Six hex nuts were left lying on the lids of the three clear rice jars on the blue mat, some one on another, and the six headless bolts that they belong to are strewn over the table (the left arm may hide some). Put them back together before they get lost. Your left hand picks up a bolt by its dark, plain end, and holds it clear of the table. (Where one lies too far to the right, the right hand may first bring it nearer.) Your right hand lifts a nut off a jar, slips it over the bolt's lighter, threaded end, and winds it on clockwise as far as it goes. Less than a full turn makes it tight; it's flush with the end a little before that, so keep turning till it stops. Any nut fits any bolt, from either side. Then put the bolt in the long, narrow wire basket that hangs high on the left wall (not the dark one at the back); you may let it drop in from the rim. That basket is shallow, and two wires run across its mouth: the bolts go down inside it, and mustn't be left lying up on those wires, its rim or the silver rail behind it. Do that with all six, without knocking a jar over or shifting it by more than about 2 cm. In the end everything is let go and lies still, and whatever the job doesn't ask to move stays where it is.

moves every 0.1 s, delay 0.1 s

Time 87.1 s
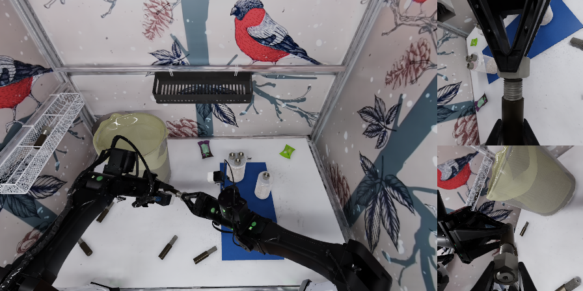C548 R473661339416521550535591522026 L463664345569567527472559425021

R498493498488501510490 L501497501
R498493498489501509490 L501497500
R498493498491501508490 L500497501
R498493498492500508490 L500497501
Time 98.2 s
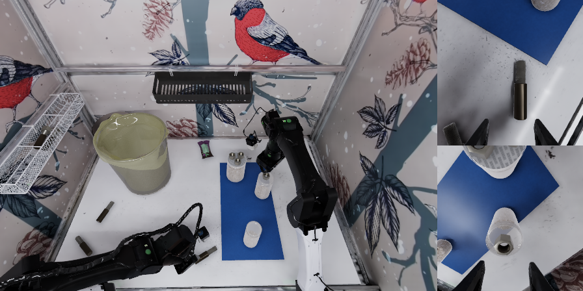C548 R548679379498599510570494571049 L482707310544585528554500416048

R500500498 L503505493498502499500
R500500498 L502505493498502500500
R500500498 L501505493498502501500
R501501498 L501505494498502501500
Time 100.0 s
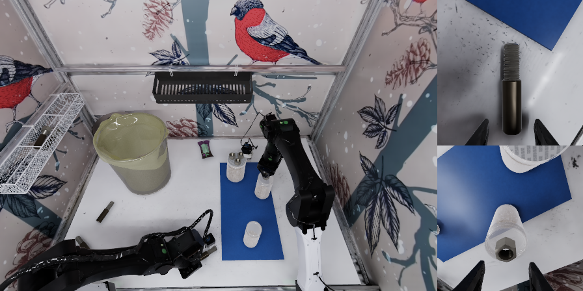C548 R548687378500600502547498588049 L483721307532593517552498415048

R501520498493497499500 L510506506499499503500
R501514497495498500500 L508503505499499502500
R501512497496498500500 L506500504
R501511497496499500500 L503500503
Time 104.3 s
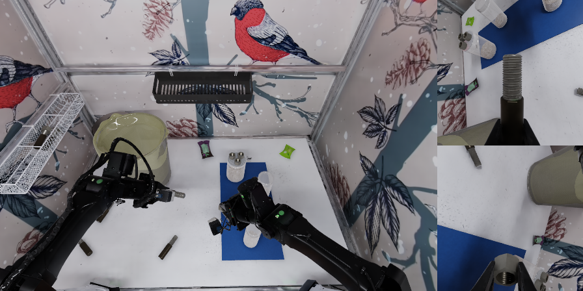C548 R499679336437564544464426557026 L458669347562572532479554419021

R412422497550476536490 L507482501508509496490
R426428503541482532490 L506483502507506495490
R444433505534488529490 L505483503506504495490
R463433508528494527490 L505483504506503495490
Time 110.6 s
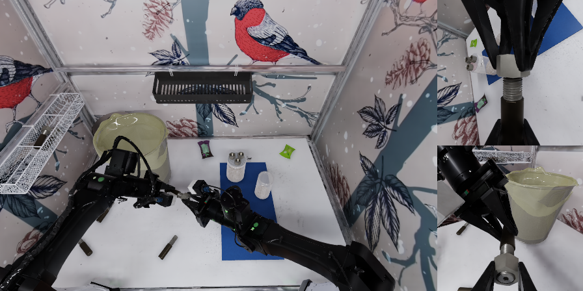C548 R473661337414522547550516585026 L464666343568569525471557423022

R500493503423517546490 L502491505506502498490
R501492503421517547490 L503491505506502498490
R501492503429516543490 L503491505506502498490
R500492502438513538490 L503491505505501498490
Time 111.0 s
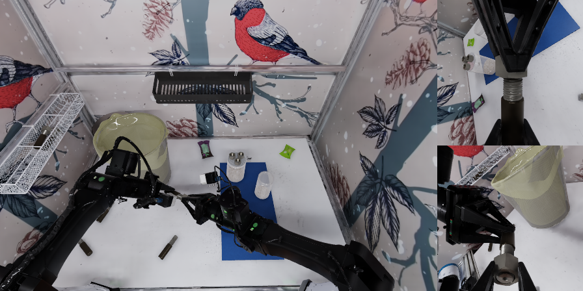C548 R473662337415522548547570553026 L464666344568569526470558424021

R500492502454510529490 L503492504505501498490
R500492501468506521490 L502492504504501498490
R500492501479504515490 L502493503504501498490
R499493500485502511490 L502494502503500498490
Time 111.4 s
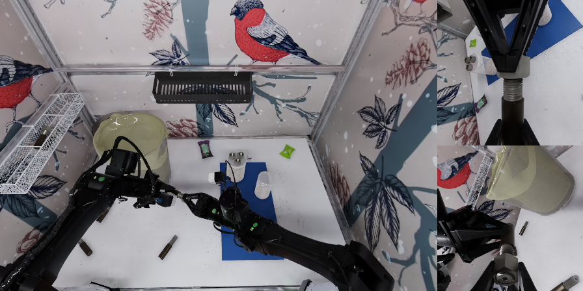C548 R474661338416521549537589525026 L464665344568568527470559425021

R499493499489501509490 L501495501
R499494498490500508490 L501496500
R498495497492499507490 L501497499
R498496497492499507490 L501498499
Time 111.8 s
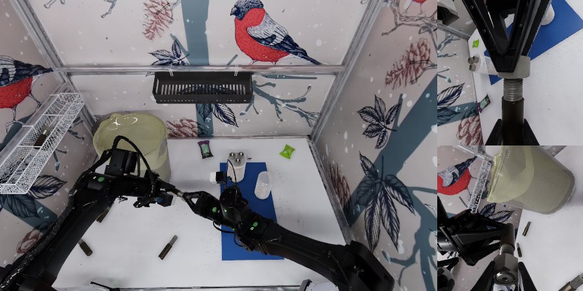C548 R474661339416520550534592521026 L464664345569567528471561426021

R498496497493499506490 L501498499
R499496497495499505490
R499497497497499503490
R499498497
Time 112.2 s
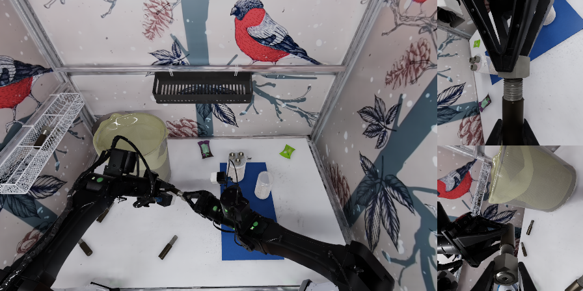C548 R474660339415519550530594515026 L464663345569566529471562427020

R499500497 L501503499
R499499497 L500503499
R499500497502498499490 L500503499
R498500496502498499490 L500503499
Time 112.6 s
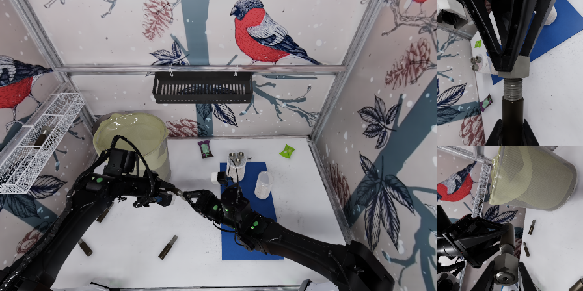C548 R474660339415519550529595513026 L464663345569566529472562427020

R498500496502498499490 L500503499
R499500497502498499490 L500503499
R499500497502498499490 L500503499
R499500497502498499490 L500503499
R499500497502498499490 L499503499
R499500497502498499517 L499503499
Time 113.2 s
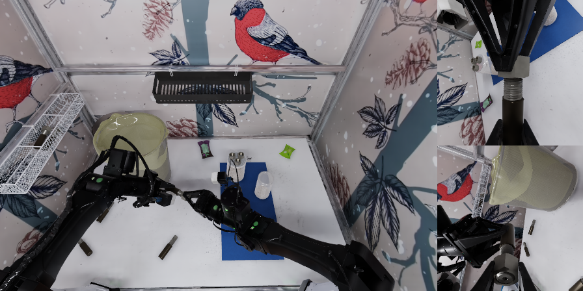C548 R474660339415519550529595513026 L464663345570565529472563427020

R499500497502498499517 L499503499
R499500497502498499515 L499503499
R505503507502504497500 L496508495495499503490
R509505515502508497500 L495511493493498504490
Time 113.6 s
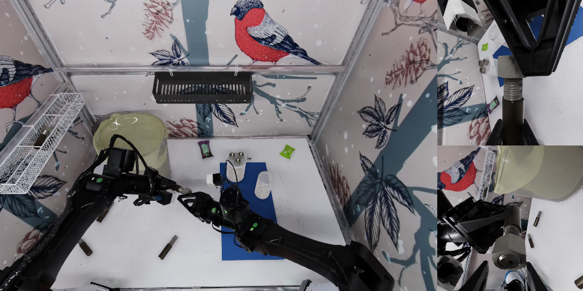C548 R471658334410517541525596515041 L465661347572562532473567431020

R509505515502508496500 L495511493493498504490
R511504511502508497500 L491511495493498504490
R514504507501507497500 L488510498494498504490
R523505508501507494500 L476503507496494505490
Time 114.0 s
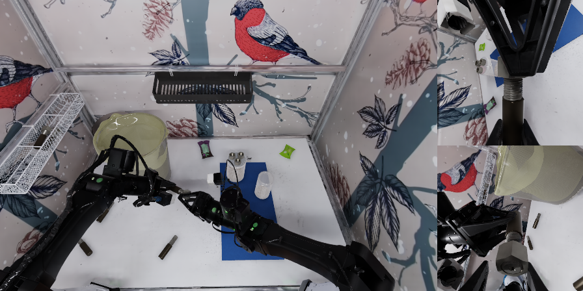C548 R472658335412517544526595517041 L465662345571564529472564429020

R531506510501508491500 L465497514498489506490
R539511526501512482500 L450482523500479508490
R543520538500515473500 L440470526502472511490
R545526555498516463500 L433461528502465512490
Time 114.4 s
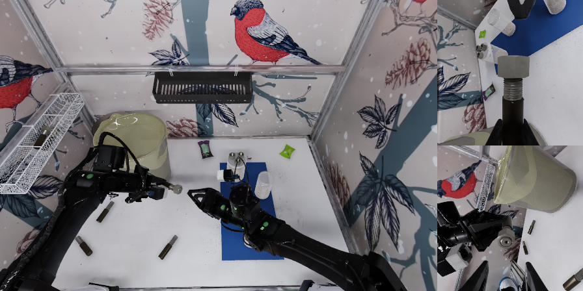C548 R482656341418523552537591517041 L453658351563567540480564426020

R546526564496516457500 L427457527502460512490
R547530568492514451500 L424458526501457510490
R550538565488511448500 L422460526501456509490
R554542560484507447500 L420462528502455508490
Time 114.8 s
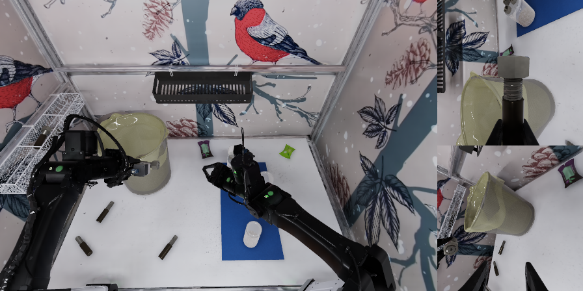C548 R494653365440547565568573510041 L432641360537567565502569427020

R558544556481504447500 L419462529503454507490
R557551549478500449508 L418460529505454505490
R555557543476498452508 L417457528507453505490
R551568530474496458505 L416455527510453504490
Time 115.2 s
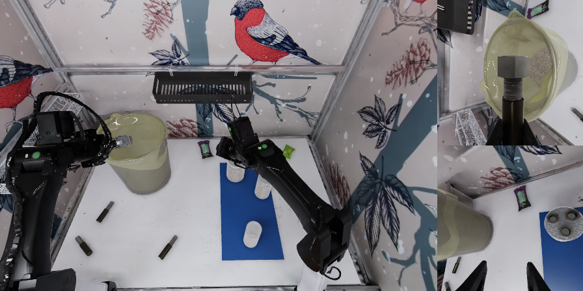C548 R507658389469573561592539500048 L411628370505564577527573437020

R546572522474495463500 L415453526512453503490
R538564507477496471500 L414460522512453503490
R530552500481496477500 L413465519512452502490
R522536490485498484500 L412488509507450502490
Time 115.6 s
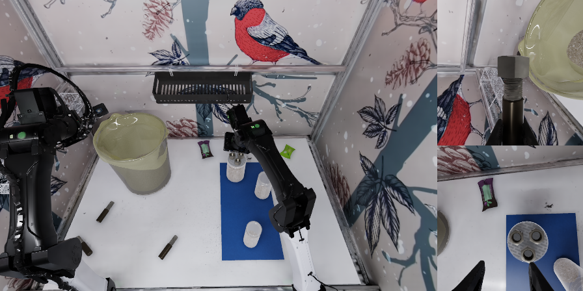C548 R517673399487587547599514500049 L389614380472554579546580461020

R516523489489499489500 L411506500503449501490
R514520488491501492500 L414527490497450501490
R512519492492501493500 L417534485495453502490
R511519494493502494500 L429530484495462503490
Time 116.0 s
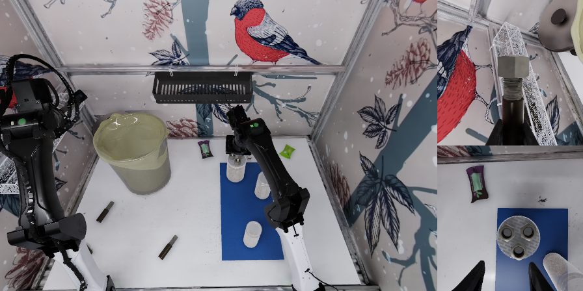C548 R518676397491590542600509503049 L366621383444557560559578481020

R510514496495502495500 L440522485497471504490
R509515497495502495500 L456508487499481505490
R506515497496502496500 L469499489501487506490
R503512498496501498500 L479496494501490506490
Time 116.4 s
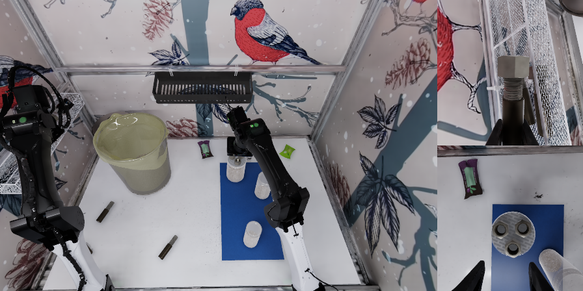C548 R521677396495592540600505501049 L354630380435561546562577486020

R501506499 L484495496502492505490
R499497501 L485490496503492506490
R499495501 L485490496503492506490
R499496501 L485490496503492506490
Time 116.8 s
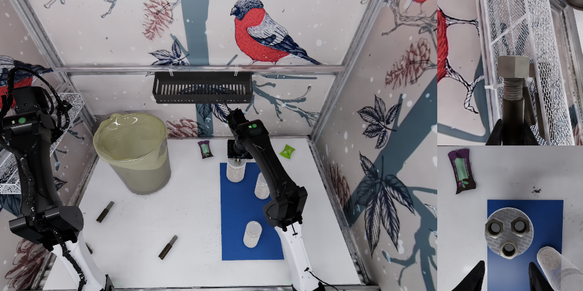C548 R521680396496593537600504501049 L353631380435562545563577486020

R499496501 L485490496503492506490
R499496500 L486490496503493505490
L489492497502494505490
R499503499 L493494499502496503490
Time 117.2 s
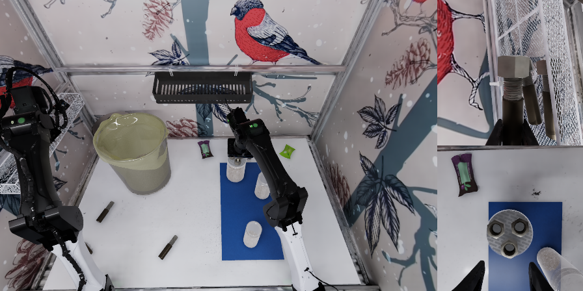C548 R521678396496592539600505501049 L350629379431558543561579490020

R499503499 L497497500501498502490
R499503499
R499503499
R499502499 L501502501
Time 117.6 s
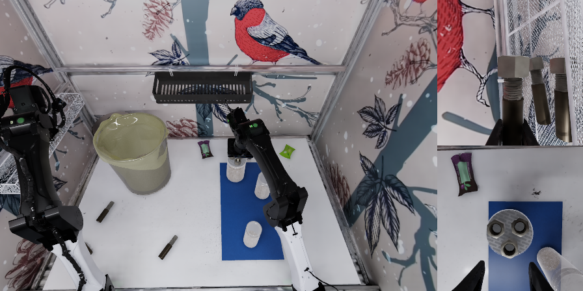C548 R521679396496592538600504501049 L349628379429556542559580493020

L501502500
R499498501 L501502501
R500498501 L501502501
R500497501 L501502500
R500498501 L502502500
R500497501 L501502500
R500497501 L501502500
R500497501 L501502500
R500497501
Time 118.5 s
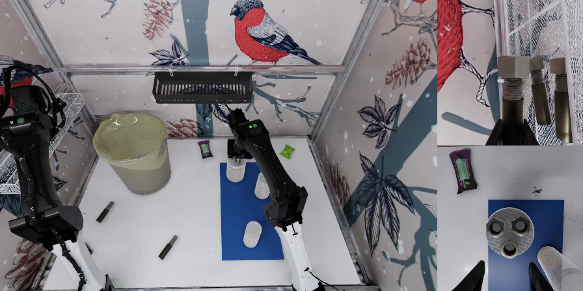C548 R521680395495593537600505501049 L349628379429557541559580492020

R500497501
R500498501 L502497500
L502496500
R500503499 L501496500
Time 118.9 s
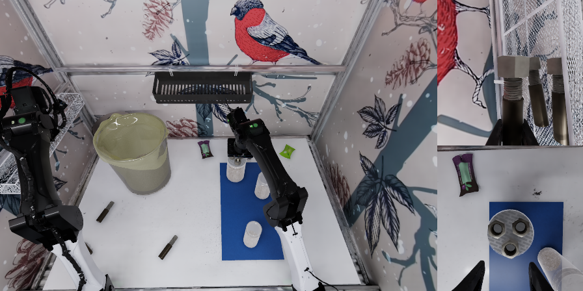C548 R521678396495592539600505501049 L349629379429557541560580491020

R500504499 L501496500
R500504499 L501496499
R500504499 L501496499501500500523
R500504499 L501496499501500500523
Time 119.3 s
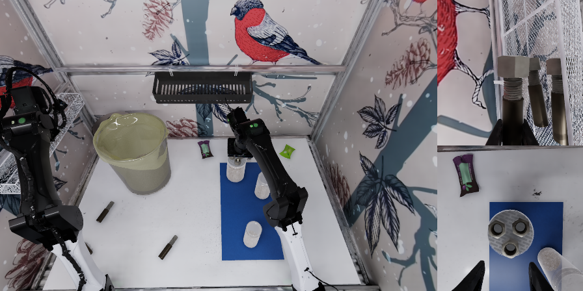C548 R521678396495592539600505501049 L349629379429557541560580491022

R500503499 L501496499501500500520
R500503499 L501503499
R500503499 L501510498496500498500
R500503499 L501511498495500498500
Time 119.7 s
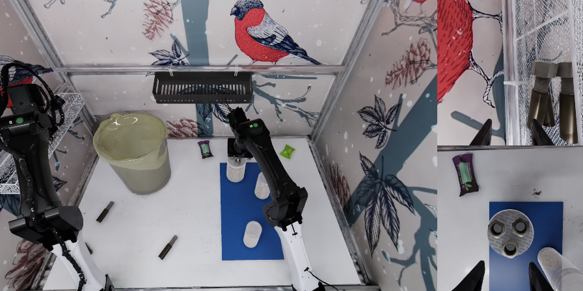C548 R521678396495592538600505501049 L349626380428554544558581495042

L505506498497500499500
L508500498499500500500
R500497501 L516486495504500501500
R499497501 L524473491508500502500
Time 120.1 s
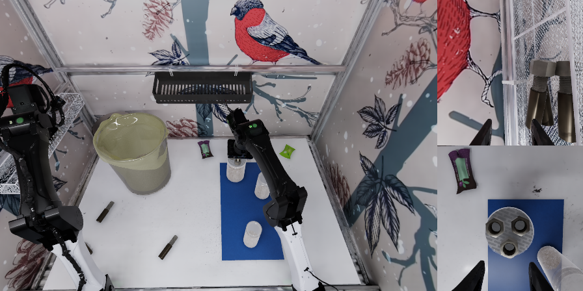C548 R521680395496593537600504500049 L350626380429555543559581494042

R499496501 L535458477512503500500
R500496501 L539450463513505499500
R500495501 L539452447511507496500
R500495501 L541460440508510493500
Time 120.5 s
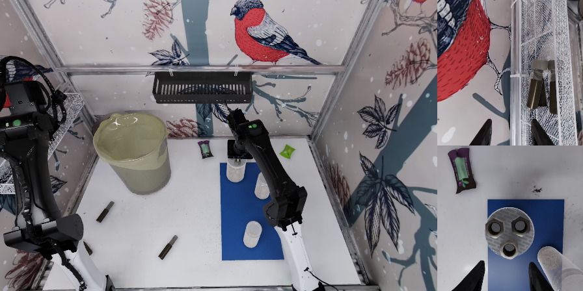C548 R521680396496593537600505501049 L361611370430548553558582503042

R500495500 L539489448502512489507
R500495499 L535516458497513487507
R500495499 L526555476490512484500
R500495499 L518577490488511483500
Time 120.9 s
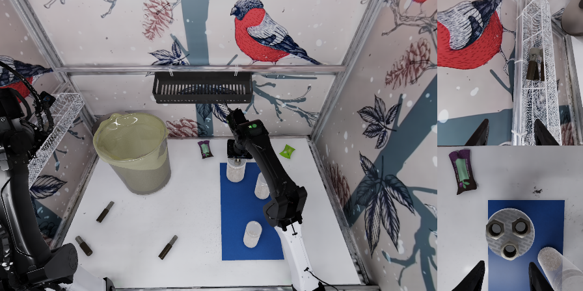C548 R521680396496593537600505501049 L373608352441551562564576498048

R500495499 L512588500489509483500
R500496499 L510585505493508483500
R500496499 L510579506497507483500
R501496499 L510574505499506483500
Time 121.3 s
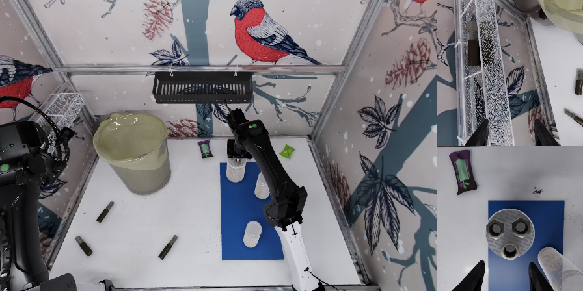C548 R521680396495593538600505501049 L376639349456572554577561481048

R501497499 L510573505499506483500
R500497499 L510575505499505482500
R500497499 L510577505499505482500
L511578504499504481500
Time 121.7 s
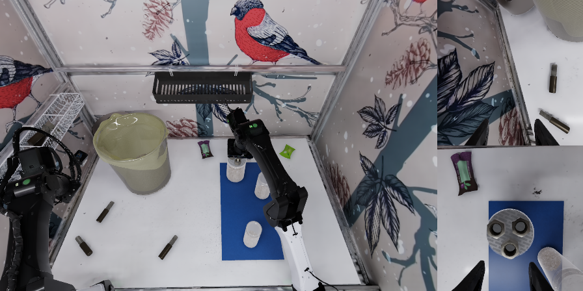C548 R521679396495592539600505501049 L378667347472583549586544475048

R501502500 L512577504500503480500
R500503500 L511578505500503480500
R500503500 L511577505500502480500
R500503500 L510575504500502480500
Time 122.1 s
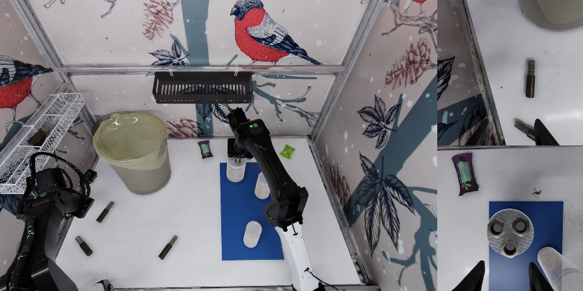C548 R521678396495592539600505501049 L381693345488589544593526472048

R500503500 L509555505502501484500
R500503500 L507538507503501488500
R500503500 L506519508504501492500
R500503500 L504510505503501494500
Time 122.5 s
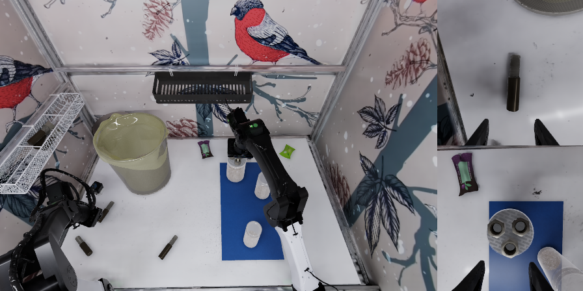C548 R521678396495592539600505501049 L383706346499590544595515472048

R500502500 L504507501501501495500
R500503500 L505508498499501495500
R500502500 L506509497498501495500
R500502500 L506509496498501495500
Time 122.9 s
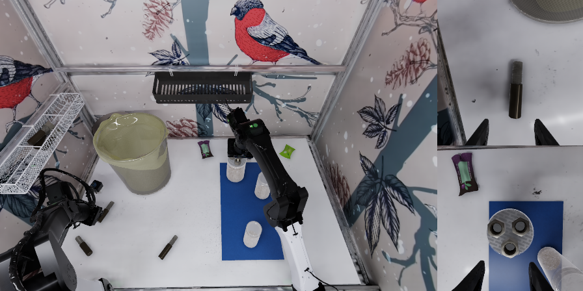C548 R521678396495592539600505501049 L383706347500589546595515472048

R500502501 L505508496498501496500
R500502501 L504506496
R500502501 L503504497
R500507501 L502503497
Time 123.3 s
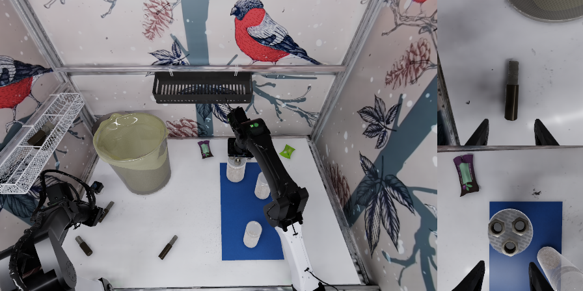C548 R521677396495592540600506501049 L384708347503589545595512472048

R500509501 L501502498
R499508501 L501501498
R499503502 L501501498
R499501502 L500501498
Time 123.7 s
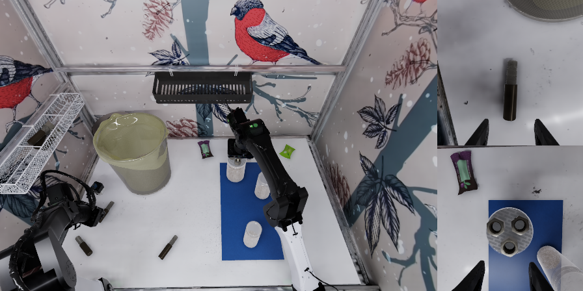C548 R521679395495592538600505501049 L384708347503589545595511472048

hold
hold
hold
R500497501
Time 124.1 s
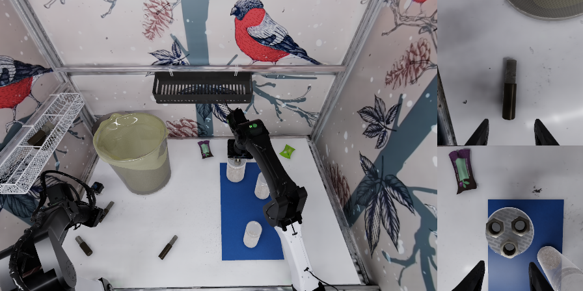C548 R521680395496593537600504500049 L384708346503589545595511472048

R500496501
R500497500
R500497499
R500498499
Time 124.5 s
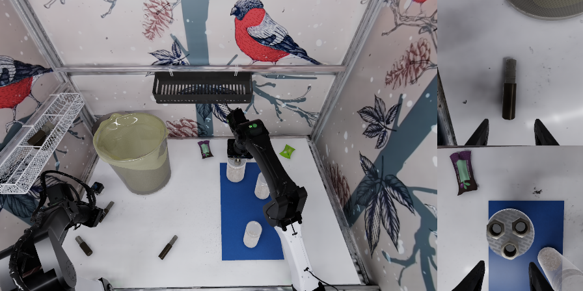C548 R521679396495592538600505501049 L384708346503589545595511471048

R501502500500496497500 L499504501
R501506501500492495500 L497507501498500500500
R501515502498487492500 L494515503496501499500
R502522502496485491500 L491520505494502499500
R502523502496488492500 L490521508495503498500
R501529502494491493500 L489517512496503499500
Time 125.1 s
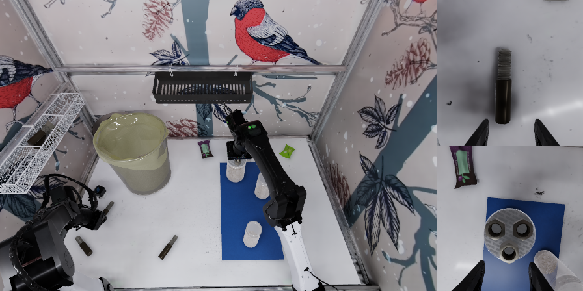C548 R521683396496593536599499512049 L384717344508593536595503469048

R501528501494495495500 L491512514497502499500
R502525500495497496500 L494511514498502499500
R503515498496498497500 L495507512
R503507498498498498500 L497504510500502500500
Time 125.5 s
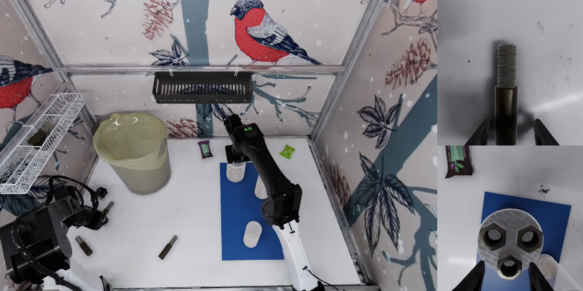C548 R521691396499595530599496515049 L382723346512595530595499468048

R502500500 L498501509
L498501508
R502499499 L499501507
R503499499 L499501506
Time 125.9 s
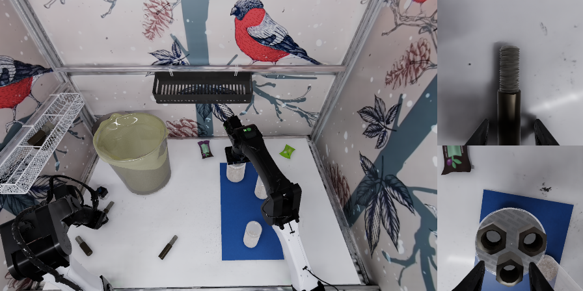C548 R521691396499595531599496516049 L382723347512595530595499468048

R503499499 L499501506
R502499499 L499501506
R502499499 L499501506
R502499498 L499501504
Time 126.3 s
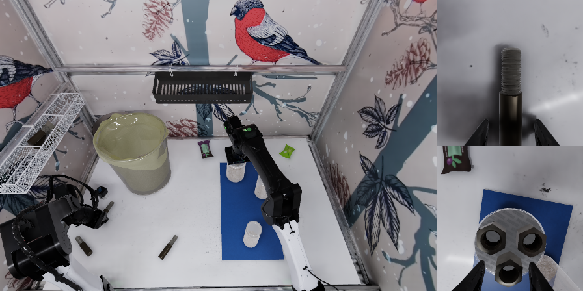C548 R521691396499595530598496517049 L382723347512594531595499467048

L499501503
L499501502
L499501502
L499501502
L499501502
R500497500
R500496500
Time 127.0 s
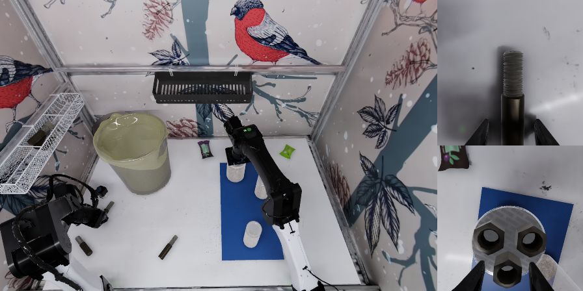C548 R521692396499596529598495517049 L381723348512594531595499467048

R500496500
R500496501501501500460 L499501500500500501460
R499497501501501500460 L499501501500500501460
R499497501501501500469 L500501499499500501471
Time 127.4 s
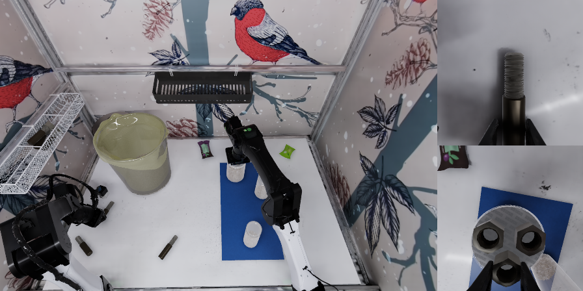C548 R521691396500595530598495517026 L381723348512594532594499467021

R499501501500500500474 L500501499499499501480
R499503500499500500474 L500501498499499501480
R498503500499500500474 L500501498499499501480
R498497501501500501490 L500493499501500502490
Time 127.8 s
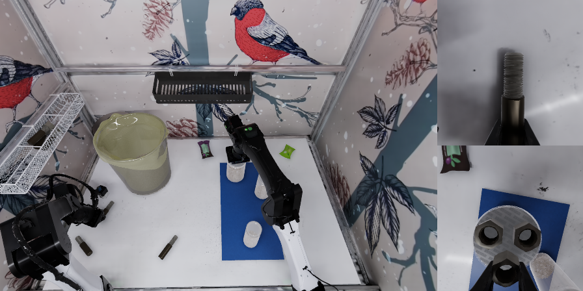C548 R522689396499595532598495517026 L381723348512594532594499467021

R499494500502500501490 L500486499503500504490
R497482496505496503490 L507467499508503506490
R494464493510492504490 L513448500513507508490
R486449484516477506490 L530429502517516507490
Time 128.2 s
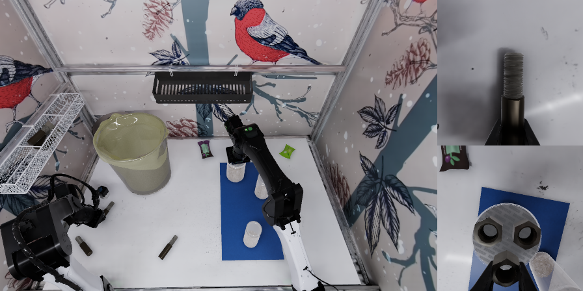C548 R523689394500596530598494518026 L383720347509594533594503465021

R478442479522464508490 L542418505519525506490
R468454469525450506490 L559423503518534504490
R458465466528440505490 L571430500516540502490
R451473465531434502490 L579434500517546501490
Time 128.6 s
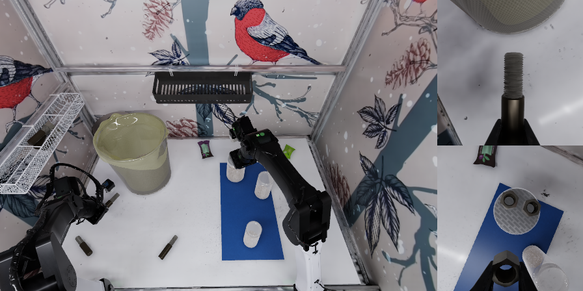C548 R520676381483590541586492551026 L397700348512589544580518442021

R449475465535431501490 L583435500519549501490
R450472463540431500490 L586437499522552500490
R451469460544431500490 L587438498523553499490
R452467458549432499490 L587437497525554498490
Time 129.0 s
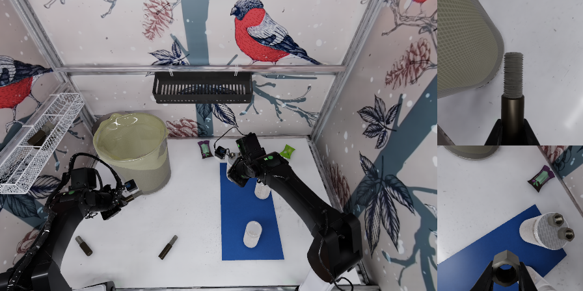C548 R510674367457579544539472588026 L422687349532584544541530414021

R452466456553433500490 L587436497526554497490
R453468453556435500490 L583437496527552495490
R454468450559437501490 L579440495526549493490
R456468448562439502490 L561452494520538493490
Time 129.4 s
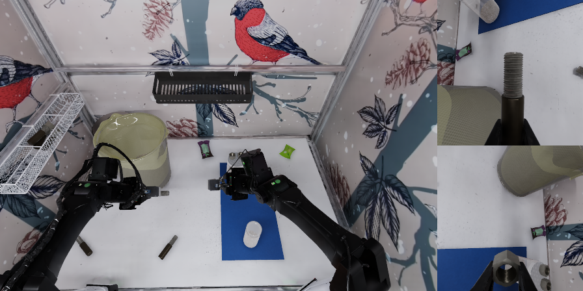C548 R499668353432561541485434573026 L447674349554575538493549413021

R457467446565441503490 L545460493516529493490
R458470452562447505490 L526468493511518493490
R459473457558453507490 L515472494508511493490
R461479473544466507490 L510474494506507493490
